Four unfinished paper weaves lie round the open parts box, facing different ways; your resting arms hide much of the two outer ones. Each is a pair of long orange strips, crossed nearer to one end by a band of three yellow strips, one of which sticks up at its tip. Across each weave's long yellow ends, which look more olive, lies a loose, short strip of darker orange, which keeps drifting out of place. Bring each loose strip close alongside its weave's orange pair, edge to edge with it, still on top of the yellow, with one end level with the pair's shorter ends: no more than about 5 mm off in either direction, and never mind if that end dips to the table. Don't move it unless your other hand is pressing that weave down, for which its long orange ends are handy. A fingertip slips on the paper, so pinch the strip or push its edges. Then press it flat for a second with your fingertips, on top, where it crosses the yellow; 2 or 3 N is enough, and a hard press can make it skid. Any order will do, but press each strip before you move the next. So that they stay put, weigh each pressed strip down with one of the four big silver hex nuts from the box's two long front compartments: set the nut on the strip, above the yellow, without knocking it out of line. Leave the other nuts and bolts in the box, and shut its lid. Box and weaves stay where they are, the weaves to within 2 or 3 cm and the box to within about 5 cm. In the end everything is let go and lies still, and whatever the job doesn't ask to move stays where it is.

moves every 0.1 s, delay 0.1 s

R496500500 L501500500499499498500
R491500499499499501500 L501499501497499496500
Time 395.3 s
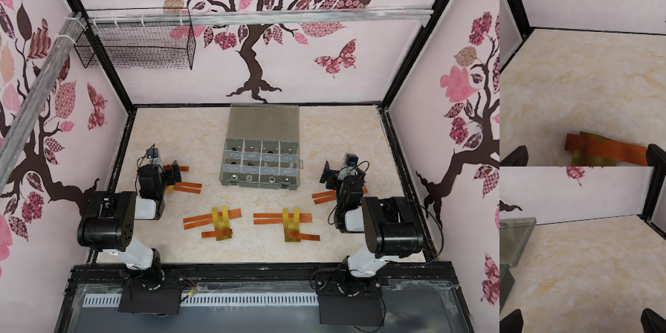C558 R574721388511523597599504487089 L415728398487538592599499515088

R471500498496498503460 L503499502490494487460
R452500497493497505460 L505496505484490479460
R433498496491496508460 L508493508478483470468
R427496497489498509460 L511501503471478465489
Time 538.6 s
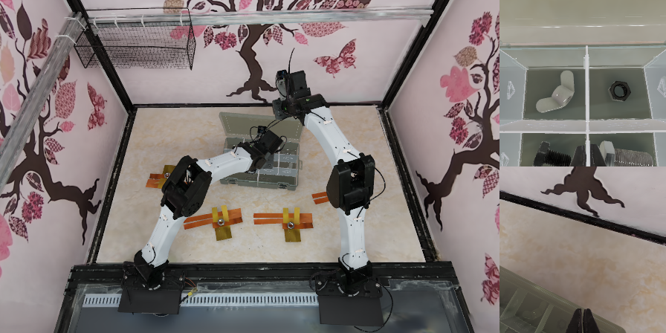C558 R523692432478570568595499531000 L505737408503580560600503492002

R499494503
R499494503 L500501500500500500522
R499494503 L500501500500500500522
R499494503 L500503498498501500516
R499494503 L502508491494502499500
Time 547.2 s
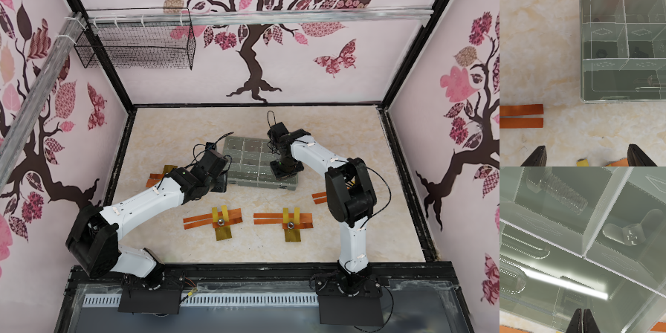C558 R525731382497599511594499535000 L466714374505578562600501491060

R501506499
R501506499
R501506499
R501506499
R501506499
R501506499
R500502501500500500500
R499498503501500501500
R498489506503500502500
R496480509505500503500
R496463509505500503500
R496446509506500503500
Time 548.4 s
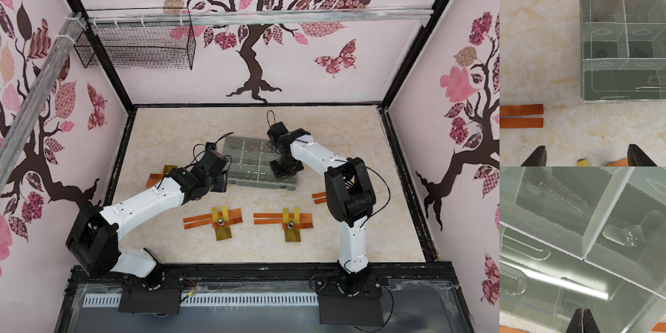C558 R525729384497599512594499535000 L466714374505578562600501491060

R498441505504500502540
R501445499502500501540
R504461493500500500540
R505475491500499500522
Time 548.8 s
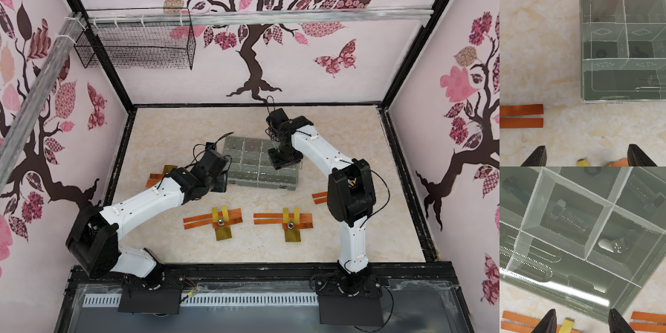C558 R523717387495599516594499535042 L466714374505578562600501491060

R505484491500499500515
R503485494
R503485496
R502485497
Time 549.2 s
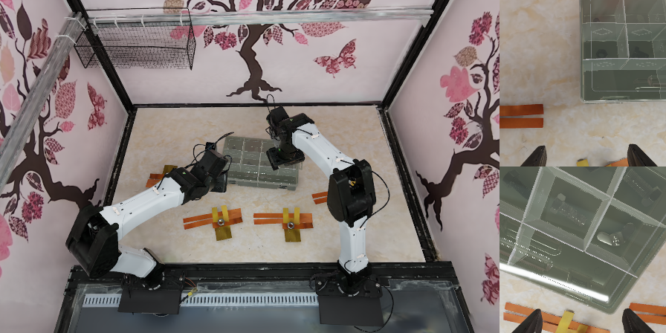C558 R523716386496599514594499535059 L466714374505578562600501491060

R502485497
R501485498
R501488499
R500494500
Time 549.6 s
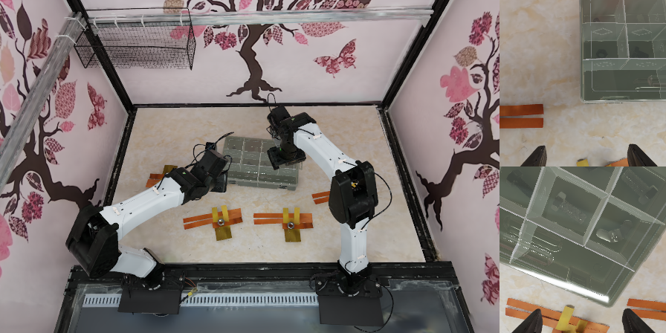C558 R524713385495599515594499535059 L466714374505578562600501491060

hold
R500503501
R500503501
R500502501
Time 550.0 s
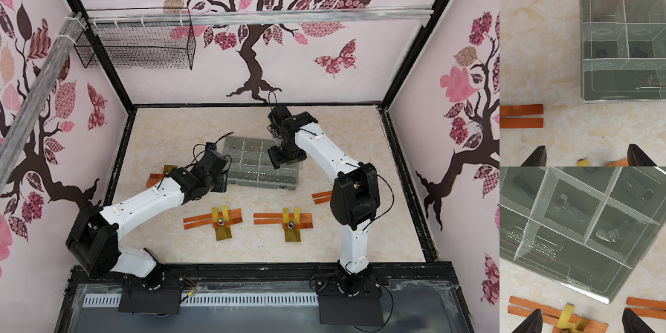C558 R524711385494599516594500535059 L466714374505578562600501491060

R500502501
R500502501
R500502501
R500502501
R500502501
R500502501
R499502501
R499502501
R500502501
R500502501
R500502501
R499502501
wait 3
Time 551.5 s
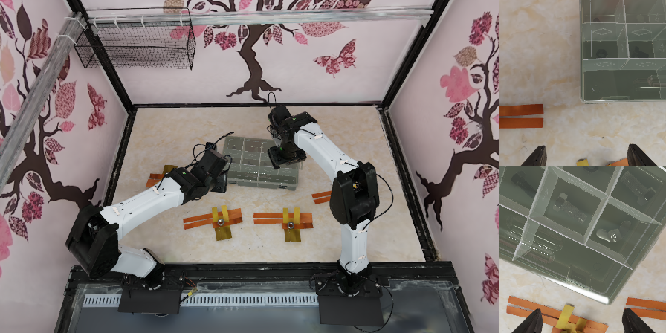C558 R524712385495599516594499535059 L466714374505578562600501491060

hold
hold
hold
hold
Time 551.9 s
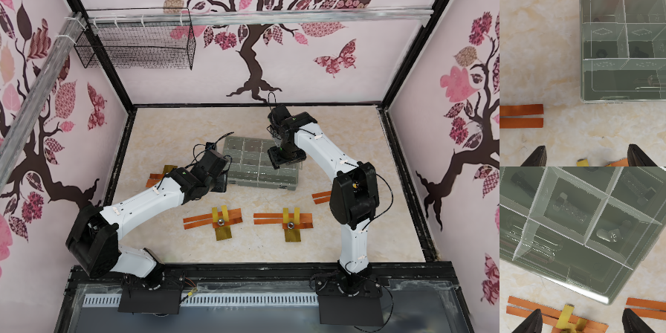C558 R524712385495599515594499535059 L466714374505578562600501491060

done
